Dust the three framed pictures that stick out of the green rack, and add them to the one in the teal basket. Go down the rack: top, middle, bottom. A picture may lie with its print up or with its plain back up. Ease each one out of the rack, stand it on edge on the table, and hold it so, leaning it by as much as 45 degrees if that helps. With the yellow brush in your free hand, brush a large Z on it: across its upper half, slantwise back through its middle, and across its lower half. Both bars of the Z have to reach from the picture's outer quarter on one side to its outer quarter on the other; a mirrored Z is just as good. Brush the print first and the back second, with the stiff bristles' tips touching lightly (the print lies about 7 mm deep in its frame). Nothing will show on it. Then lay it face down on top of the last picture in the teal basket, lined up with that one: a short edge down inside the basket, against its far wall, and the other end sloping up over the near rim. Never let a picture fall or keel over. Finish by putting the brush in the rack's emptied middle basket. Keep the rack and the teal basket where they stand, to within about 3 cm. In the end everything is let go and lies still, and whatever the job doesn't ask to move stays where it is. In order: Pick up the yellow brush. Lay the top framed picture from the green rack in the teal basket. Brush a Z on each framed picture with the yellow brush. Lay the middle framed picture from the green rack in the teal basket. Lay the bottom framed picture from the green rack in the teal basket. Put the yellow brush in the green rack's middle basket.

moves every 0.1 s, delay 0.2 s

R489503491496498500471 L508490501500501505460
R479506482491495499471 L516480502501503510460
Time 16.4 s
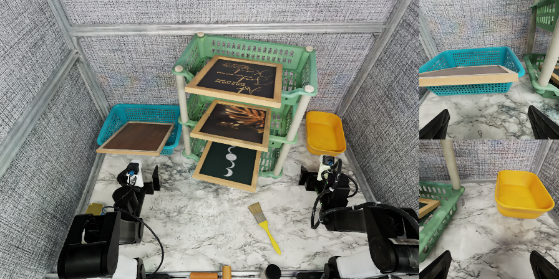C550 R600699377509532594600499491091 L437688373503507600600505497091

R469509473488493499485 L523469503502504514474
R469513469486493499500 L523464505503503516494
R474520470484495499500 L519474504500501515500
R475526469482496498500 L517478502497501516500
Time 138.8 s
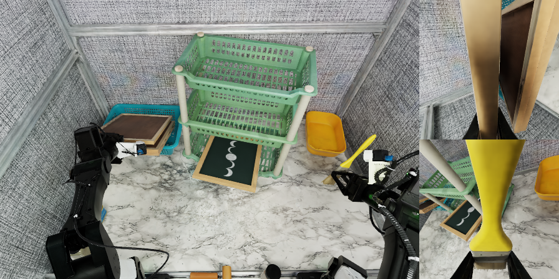C550 R594656344461542582588545518037 L418666388504548588496588452014

hold
L500509507
L500516513
L500519515499501500490
L500522515
L501519512
L502514511500501500490
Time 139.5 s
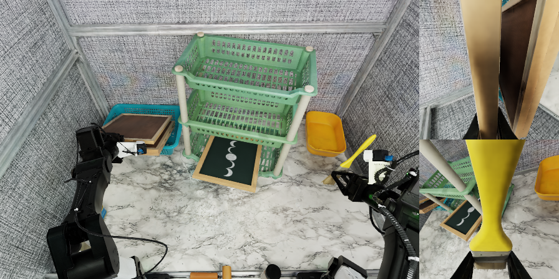C550 R594656344461542582588545518037 L417671392505549587496587451014

L502511510
L503510510
L504510509
L505510508499501500490
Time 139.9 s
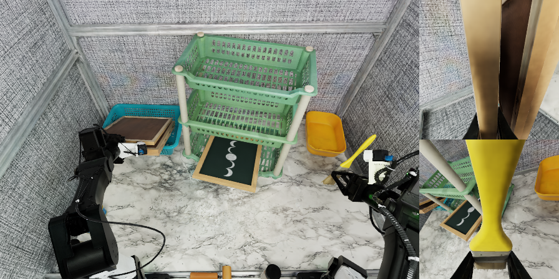C550 R594656344461542582588545518037 L417673394504549587496587451014

L505511506
L504511506
L504509505
L503507504
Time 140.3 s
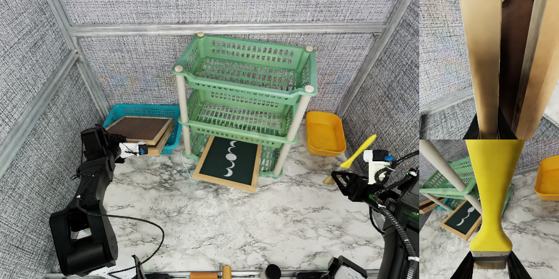C550 R594656344461542582588545518037 L417675395505549587496587451014

L504506502
L504506502
L504506502
L504506502
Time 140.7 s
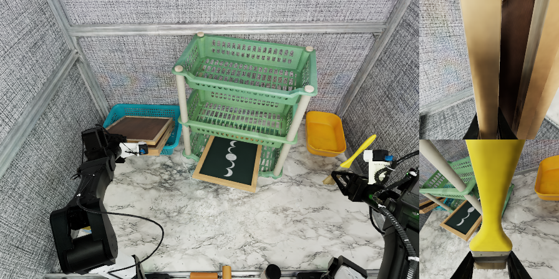C550 R594656344461542582588545518037 L417676396505549587496587452014

L503505501
L501505500
L499503500
L498501500
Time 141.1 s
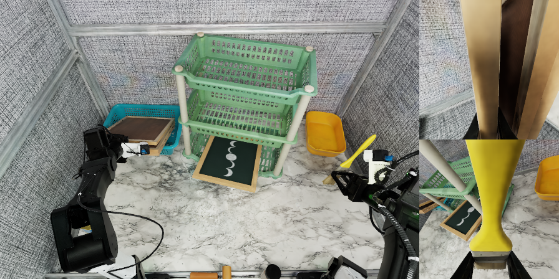C550 R594656344461542582588545518037 L418677396506549587496587451014

hold
hold
hold
hold
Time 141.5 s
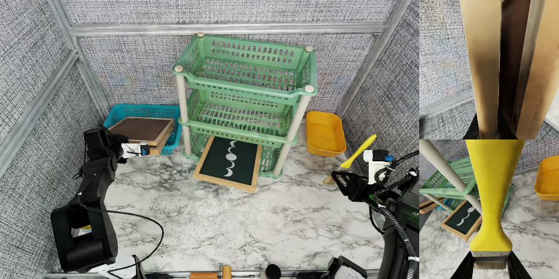C550 R594656344461542582588545518037 L418677396506549587496587451014

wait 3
L500500500500500500514
L500500500500500500513
L500500500499500500511
L501506497497500499500
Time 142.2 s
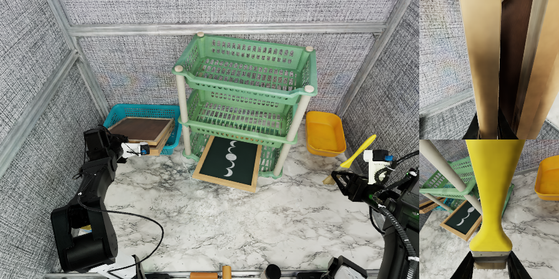C550 R594656344461542582588545518037 L418676397505547588495588453026

L501508496496500499500
L501508496496500499500
L501507492496500499500
L501505489496500499500
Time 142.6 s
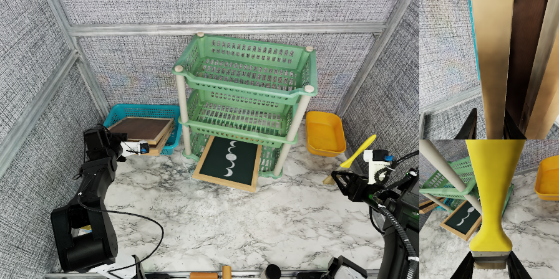C550 R594656344461542582588545518037 L417675397505546588495589454026

L501503485
L501500481
L501496476
L500494473499501499500
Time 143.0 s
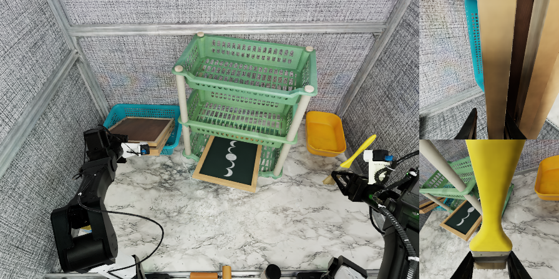C550 R594656344461542582588545518037 L418676395505549587496587452026

L499490468
L499487464
L515496467499502499500
L532514471496503498500
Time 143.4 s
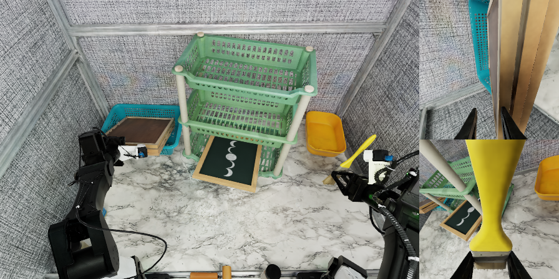C550 R594656344461542582588545518037 L417669389504545589495589456026

L537530477493503497500
L539532482494502497500
L535527482497499497500
L536524482499498498500
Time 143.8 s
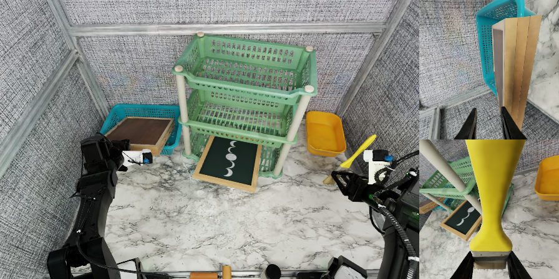C550 R594656344461542582588545518037 L430670382510544589492590457026

L524518486499497498500
L522517488500496499500
L524519489500496499500
L532524486500498499500
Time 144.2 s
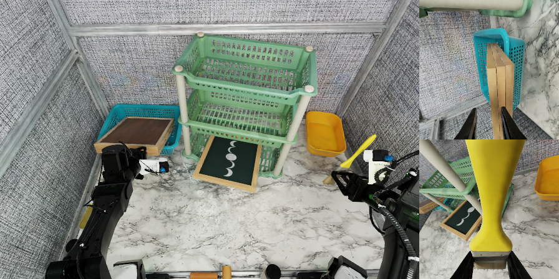C550 R594656344461542582588545518037 L440672379512542590492591459026

L523520488
L520519489501496498500
L523518488502496498500
L531522486502497498500
